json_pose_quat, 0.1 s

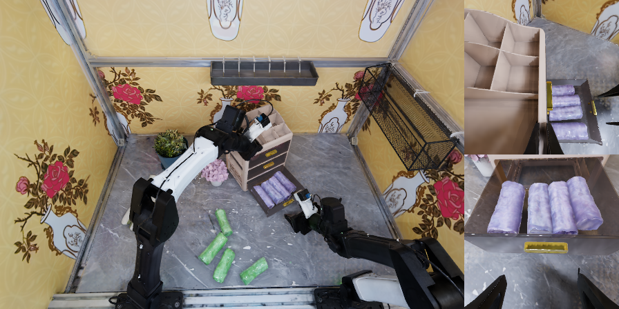R 285 -187 60, 68 44 -58, 53 -85 -3, 73. L 432 -48 259, 38 -68 -63, -88 -48 0, 8. Camera -140 63 885, 65 -2 -76, -2 -100 1
{"right": {"position": [0.285, -0.187, 0.060], "rotation": [0.137, -0.857, -0.239, -0.435], "gripper": 0.073}, "left": {"position": [0.432, -0.048, 0.259], "rotation": [0.220, 0.777, -0.458, 0.372], "gripper": 0.008}}

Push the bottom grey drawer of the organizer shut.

{"right": {"position": [0.301, -0.186, 0.069], "rotation": [0.128, -0.838, -0.225, -0.481], "gripper": 0.074}, "left": {"position": [0.440, -0.048, 0.257], "rotation": [0.213, 0.784, -0.441, 0.381], "gripper": 0.000}}
